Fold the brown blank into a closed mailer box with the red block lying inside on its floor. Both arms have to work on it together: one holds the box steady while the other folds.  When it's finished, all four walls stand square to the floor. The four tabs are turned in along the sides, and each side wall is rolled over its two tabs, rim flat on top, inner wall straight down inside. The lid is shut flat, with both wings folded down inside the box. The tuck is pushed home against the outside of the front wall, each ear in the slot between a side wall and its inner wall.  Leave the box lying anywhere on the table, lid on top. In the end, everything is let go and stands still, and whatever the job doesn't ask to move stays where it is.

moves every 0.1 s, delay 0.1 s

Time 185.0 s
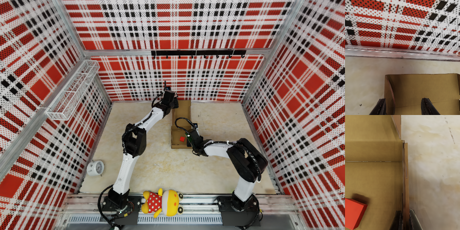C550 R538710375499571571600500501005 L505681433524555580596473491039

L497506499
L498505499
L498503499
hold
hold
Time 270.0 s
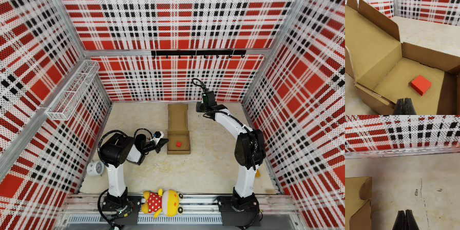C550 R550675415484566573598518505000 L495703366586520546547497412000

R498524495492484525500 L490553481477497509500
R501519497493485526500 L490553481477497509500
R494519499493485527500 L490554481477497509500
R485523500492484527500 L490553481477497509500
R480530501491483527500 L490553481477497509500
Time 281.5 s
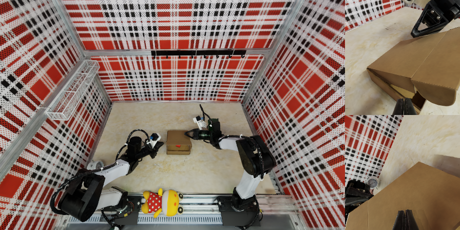C550 R521690370408532525540581543000 L488689350571541557562500422000

R498509489508499485500 L478522464477481523500
R498510489508499485500 L477513467479480522500
R499510489508498486500 L489512473484478517500
R499510490508498486500 L501516477488475512500
R499513490508498483500 L510520480491473508500
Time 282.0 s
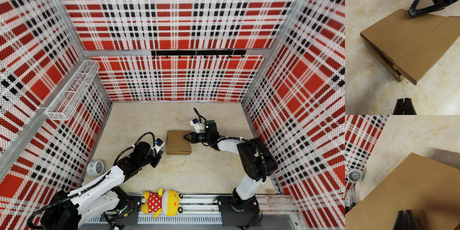C550 R520695366414544527552570550000 L490691335551566555574499432000

R497515489509497480500 L512515488495470506500
R497514491509496480500 L512505494499469503500
R498511495509496482500 L512499498501470501500
R500504500508497486500 L505497502502474499500
R500499503507498491500 L495498505503480500500
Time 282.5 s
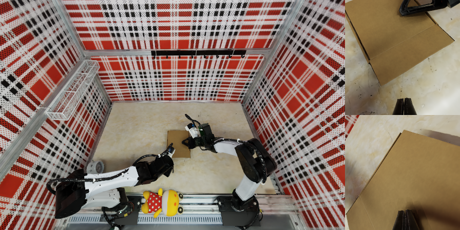C550 R518703362425560527562553557000 L501695328533573560588501452000

R500499503505499493500 L489499506503486500500
R501501502503499495500 L488499506503491501500
R501503501502500496500 L490500505502494502500
R504507499499501495500 L492500503502496503500
R505510497497501495500 L492500503502497503500
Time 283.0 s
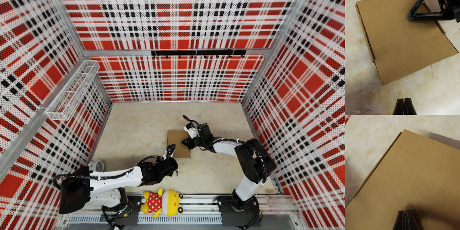C550 R518703363426561528563549561000 L499695329527571565592500461000

R507513496496501494500 L494500502501498502500
R506513495496501494500 L496500502
R508515494495501493500 L498500501
R509518493494502493500
R510520492493502492500
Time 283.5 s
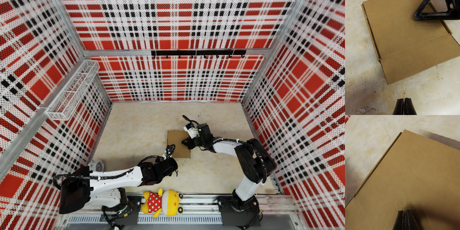C550 R518703363426561528563548561000 L498695329525571566593502462000

R511523490492502491500
R511523490492502491500
R511523490492502491500
R511523490492502491500
R511523490492502491500
R511523490492502491500
R511523490492502491500
R511523490492502491500
R511523490492502491500
R511523490492502491500
R511523490492502491500 L503501501
R511523490492502491500 L505501503
R511523490492502491500 L507502505
R511523490492502491500 L510502506
R511523490492502491500 L511503507500499500500
R511523490492502491500 L511502508
R511523490492502491500 L511502509
R511523490492502491500 L510502509
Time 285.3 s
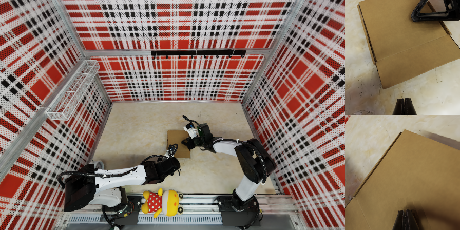C550 R518703363426561528563548561000 L501696331524572565593503463000

R511523490492502491500 L508501508
R511523490492502491500 L508501508
R511523490492502491500 L508501508
R511523490492502491500 L510502509
R511523490492502491500 L510503509
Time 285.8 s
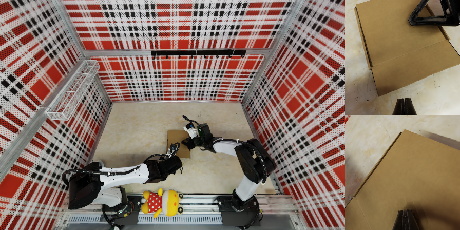C550 R518703363426561528563548561000 L503697333524572566593503464000

R511523490492502491500 L511503509501499499500
R511523490492502491500 L511503509
R511523490492502491500 L511503509
R511523490492502491500 L510502509
R511523490492502491500 L507501508
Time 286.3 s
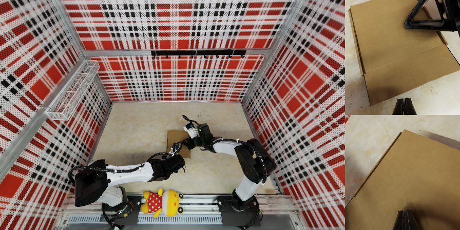C550 R518703363426561528563548561000 L506698334523571566593503464000

R511523490492502491500 L507502508
R511523490492502491500 L508502508
R511523490492502491500 L510503509
R511523490492502491500 L510503510
R511523490492502491500 L510503510500499499500
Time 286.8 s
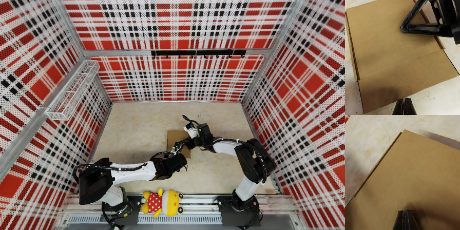C550 R518703363426561528563548561000 L509698336523571566593502464000

R511523490492502491500 L509504510
R511523490492502491500 L510504509
R511523490492502491500 L510504509
R511523490492502491500 L508504507
R511523490492502491500 L506506505
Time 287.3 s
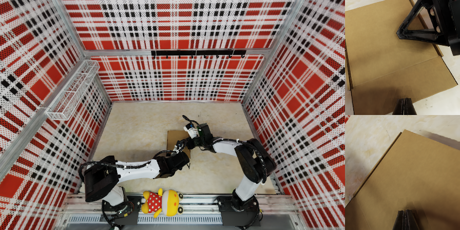C550 R518703363426561528563548561000 L511699338523571567594502465000

R511523490492502491500 L503509503
R511523490492502491500 L503509503
R511523490492502491500 L502511502
R511523490492502491500 L500514501
R511523490492502491500 L499514501
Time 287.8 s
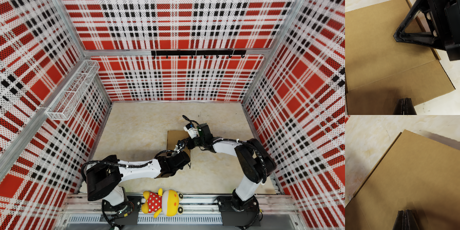C550 R518703363426561528563548561000 L513699339524570567594501465000

R511523490492502491500 L498516500500500501500
R511523490492502491500 L497518499
R511523490492502491500 L497518499
R511523490492502491500 L497516499
R511523490492502491500 L497515499
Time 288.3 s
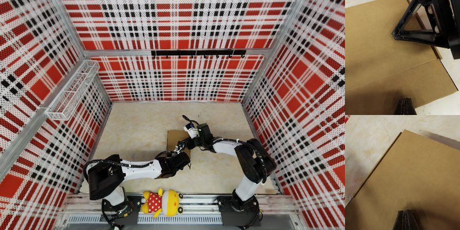C550 R518703363426561528563548561000 L513702339524570567594501465000

R511523490492502491500 L497515499501500501500
R511523490492502491500 L496517499
R511523490492502491500 L497518500502500501500
R511523490492502491500 L497517501503499501500
R511523490492502491500 L497516501503500501500
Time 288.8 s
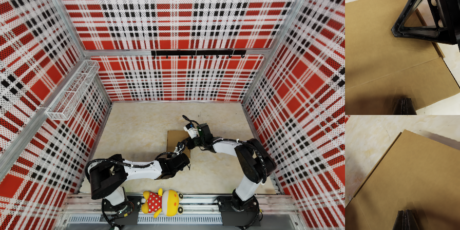C550 R518703363426561528563548561000 L513705340525568569594500466000

R511523490491502491500 L496516502503500502500
R511523490491502491500 L496517503503500502500
R511523490491502491500 L496516502503500502500
R511523490491502491500 L495514501502500503500
R511523490491502491500 L495512500
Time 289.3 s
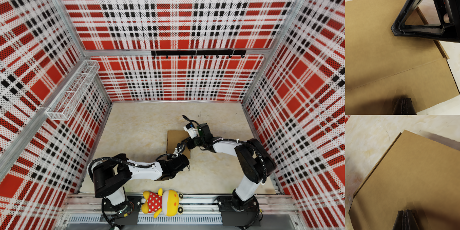C550 R518703363426561529563548561000 L513707340526566571594500466000

R511523490491502491500 L495511500501500503500
R511523490491502491500 L495511499500500503500
R511523490492502491500 L495511499500500503500
R511523490492502491500 L495510498500501503500
R511523489492502491500 L495508498499501503500
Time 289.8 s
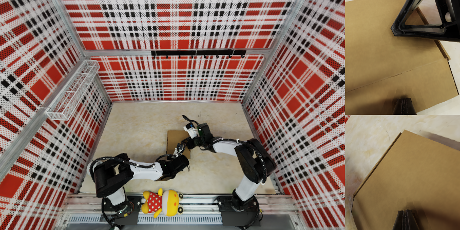C550 R518703363426561528563548561000 L513708341526565571594500466000

R511523490491502491500 L496506498
R511524490491502491500 L498503499
R511523490492502491500 L499502499
R511523490492502491500 L499502499
R511523490492502491500 L499502499
R511524489491502491500
R511523490492502491500
R511523490492502491500
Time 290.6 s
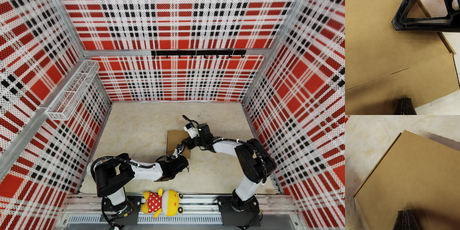C550 R518703363426561528563548561000 L512709340525566571594502466000

R511523490492502491500
R511523490492502491500
R511523490492502491500
R511523489491502491500 L500502502501500500500
R511523488491502492500 L500505503502500499500
R511523488491501492500 L501506505503500499500
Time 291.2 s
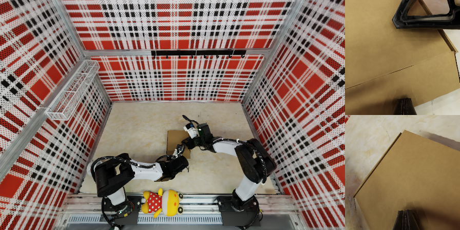C550 R518703363426561528563548561000 L512710340524567571594503465000

R510523487491501492500 L502505508504500498500
R510523486490501492500 L504500511505499496500
R510523486490501492500 L505495512506499495500
R510522487491501492500 L505494513506499494500
R510522487491501492500 L505493515507499494500
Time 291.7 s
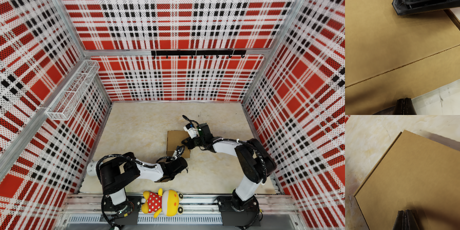C550 R518703363426561528563548561000 L511715341524566571593505464000

R510522487491501492500 L505493514507499494500
R510522487491501492500 L506492514506499494500
R510522487491501492500 L506491515505499494500
R510522487491501492500 L506490513505499495500
R510522487491501492500 L507489512504499495500
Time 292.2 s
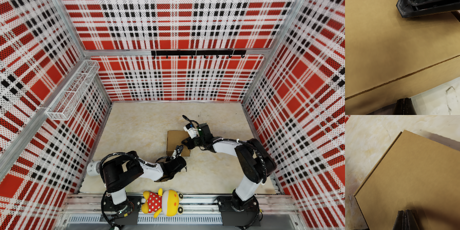C550 R518703362426561528563548561000 L510716344524564573593505465000

R510522487491501492500 L507489510504499495500
R510522487491501492500 L507488511504499495500
R510522487491501492500 L507488512503499495500
R510522487491501492500 L507488513503499494500
R510522487491501492500 L507488514503499494500
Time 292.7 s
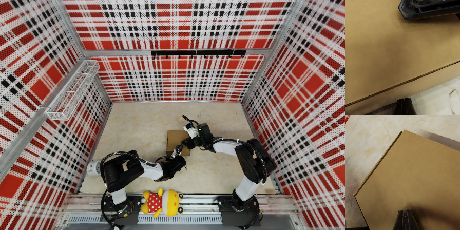C550 R518703362426561528563548561000 L510716344524564573593506464000

R510522487491501492500 L508488513504499494500
R510522487491501492500 L509487512504498495500
R510522487491501492500 L509487511504498495500
R510522487491501492500 L509486510504498495500
R510522487491501492500 L509486510504498495500
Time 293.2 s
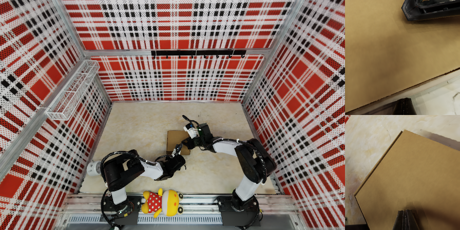C550 R518703362426561528563549561000 L510717345524564573593505464000

R510522487491501492500 L509486510504498495500
R510522488491501492500 L508487509504498495500
R510522487491501492500 L507487509504499495500
R510522487491501492500 L506488508504499495500
R510522487491501492500 L505489507503499496500
R510523486490501492500 L504491505503499496500
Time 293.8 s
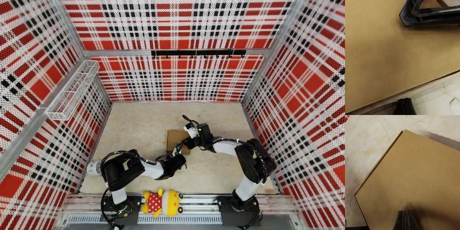C550 R518703363427561529564547561000 L511715347525563573593504465000

R510523485490501492500 L503493504502499497500
R509523485490500493500 L501495503
R509523484489500493500 L500496502
R509523484489500493500 L500497501
R509523484489500493500 L500497501
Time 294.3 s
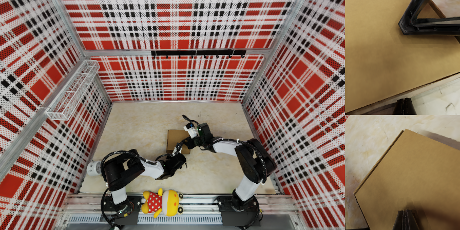C550 R518703363427562530564547561000 L512714347526562574594502465000

R509522484489500493500 L500498501
R509522484489500493500 L500498501
R509522484489500493500 L500498501
R509522484489500493500 L500498501
R509522484490500493500 L500498501
R509522484490500493500 L499498501
R509522484490500493500
R509522484489500493500
R509522484489500493500
R507518487491500494500 L499495497
R505515490493500496500 L499493493
R504511492495500497500 L498491490
R502508495497500498500 L497493485
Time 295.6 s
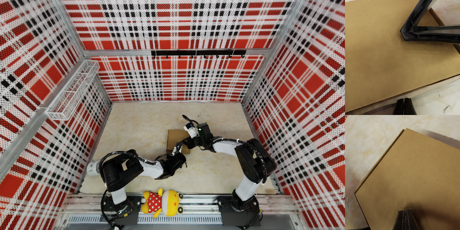C550 R519703364428562530565546560000 L512709348527558577595500467000

R501505496498500499500 L487492479496505504500
R499502499499500500500 L477491473492509507500
R499501499 L474499470490511509500
R500497499 L469508466486515513500
R500492499 L465518463483517517500
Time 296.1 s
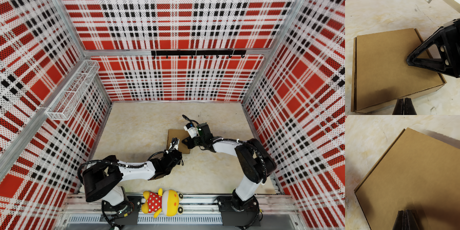C550 R519703364428562530565546560000 L508694347532552579594494466000

R500491499 L468524463482517518500
R501485499 L464529467485522516500
R502480499 L460537471488527515500
R512478496506495499500 L453542473490531514500
R522476495512490498500 L460535473492536511500
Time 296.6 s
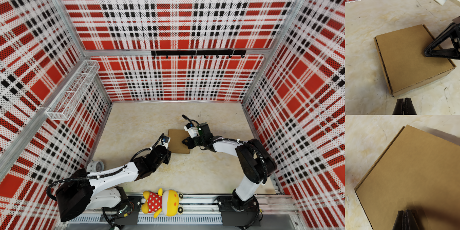C550 R519703362429565528566546560000 L490690346537558573589499455000

R528474494518484497500 L468530472493540508500
R531474493521481498500 L473529470493542506500
R528475490522478498500 L491532465491537505500
R527476487522476498500 L510533461489531503500
R524476487522477499500 L522532460488526501500
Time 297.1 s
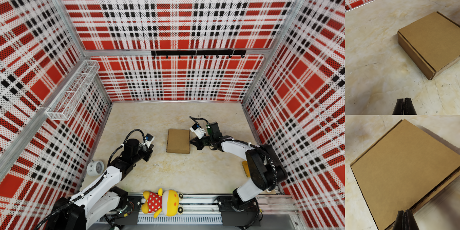C550 R534700361430565529558529577000 L474690348549557566577507436000

R520477488520478499500 L518530465487519501500
R515479488517480500500 L514529469487515501500
R506481490513485502500 L513529471487513501500
R504480492511487503500 L510525475489510500500
R504479493511489503500 L508518481491507499500
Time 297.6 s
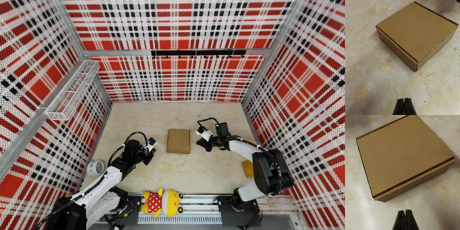C550 R541698358428565525544513589000 L477695342556562555568504426000

R505479494510490503500 L505507489495504499500
R505479495510491503500 L504501496
R504479495509491504500 L502499500
R504479496509491504500 L500498502
R504479497509492504500 L500498502
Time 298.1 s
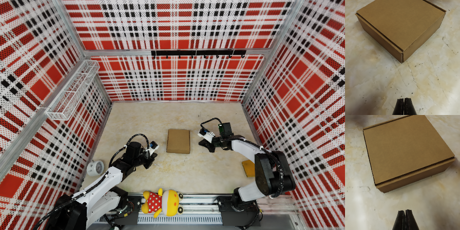C550 R545698357428565524537507593000 L479698338559564549564499424000

R501479498508493504500 L500497503
R498478499507495505500 L499497503
R495478500506496505500 L499497503
R495478501505497506500 L499497503
R495478502504497506500 L500497502
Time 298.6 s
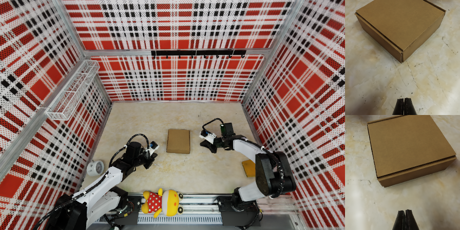C550 R547698356427565523533503594000 L479698338559564549564499423000

R495478501504497506500 L500497502
R496480502504498505500 L500497502
R497485503504499504500 L499497503
R499492503 L500497502
R500498502 L500497502
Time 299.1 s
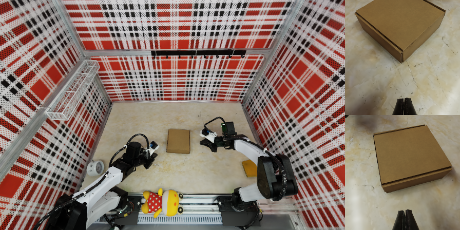C550 R545692356423560523531502595000 L479698338559564549564499423000

R500500502 L500498502
R500501502 L500498502
R500501502
R500501502
hold
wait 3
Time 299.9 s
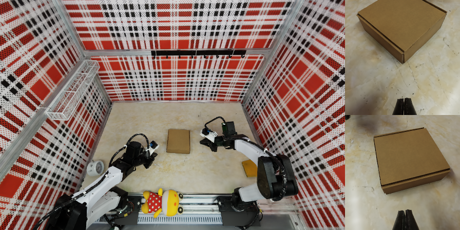C550 R545692356423559524531501595000 L479697339558564550565500424000

hold
R500502500
R501502500
R501502500
R501502500
R500502499
R500502499
R506495498499500499540 L495492502500500500540
R512488497499500499540 L491485504500500500540
R516482495499500499540 L487479504500501500540
R517478491499499500540 L486480501499502500540
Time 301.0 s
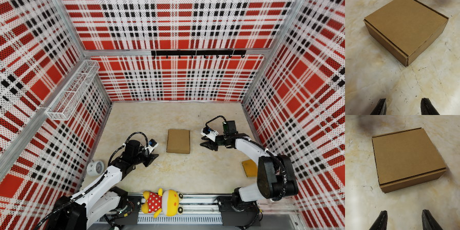C550 R548690358424560525532501595045 L477692342558562553567501426046

R510483488499498500534 L491492494497503501534
R504487487500497501515 L496503490495504501515
R499492488500497502500 L500509488495505501500
R498494490500498502500 L499508490495504501500
R498494492 L499507492496503501500
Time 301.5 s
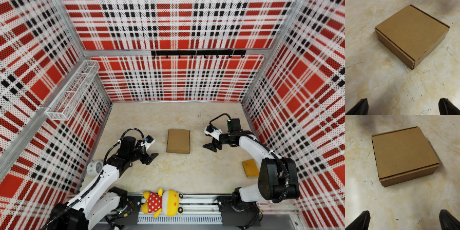C550 R551687357425561525532501595078 L475688342559562553566501425079

R498494492 L499506493497502501500
R498495493 L500504495498502501500
R499499494 L500503496
R500502496 L500502498
R500504497
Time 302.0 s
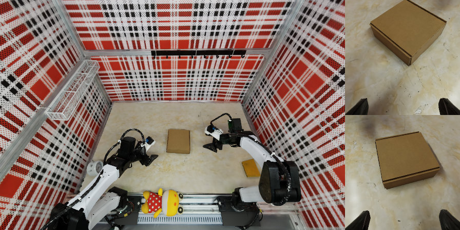C550 R551684355424560525531501595078 L475690341559564550564500424079

R500504498
R500503499
hold
hold
hold
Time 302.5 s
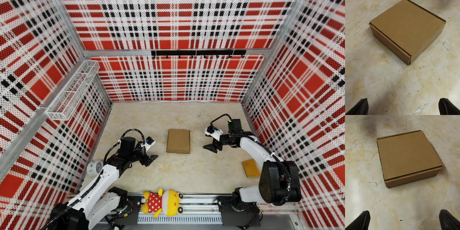C550 R551685355424560524531502595078 L475690341559564550564500423079

hold
hold
hold
hold
hold
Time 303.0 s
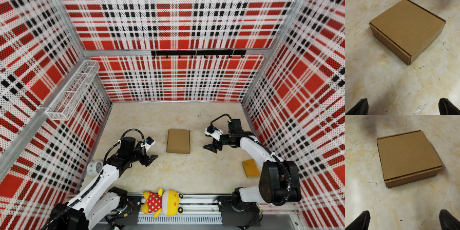C550 R551685355424560524531502595078 L475690341559564550564500423079

hold
hold
hold
hold
hold
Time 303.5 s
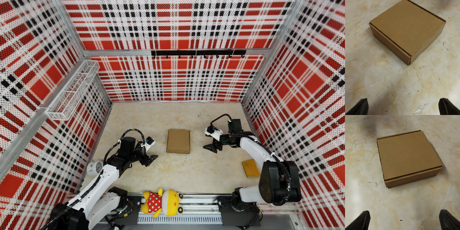C550 R551685355424560524531501595078 L475690341559564550564500423079

done
